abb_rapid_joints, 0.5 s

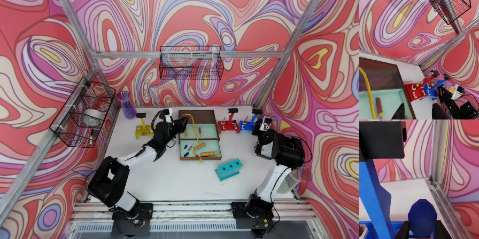R joints -22 120 46 67 -11 -1, 488 -475 102, 97 -20 -10, -21 -98 0, 28. L joints -33 88 49 36 7 -45, 398 33 260, 78 -62 -6, -40 -58 71, 27. Camera -122 58 885, 64 0 -77, -1 -100 -1
T_ROB_R: MoveAbsJ [-22.1,119.5,46.3,67.0,-11.4,-1.1], vmax, fine, tool0;
T_ROB_R: g_MoveTo 28.4;
T_ROB_L: MoveAbsJ [-32.8,87.8,48.8,35.8,6.9,-44.7], vmax, fine, tool0;
T_ROB_L: g_MoveTo 27.0;

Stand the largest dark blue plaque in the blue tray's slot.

T_ROB_R: MoveAbsJ [-21.5,119.9,46.1,67.0,-11.0,-1.2], vmax, fine, tool0;
T_ROB_R: g_MoveTo 22.8;
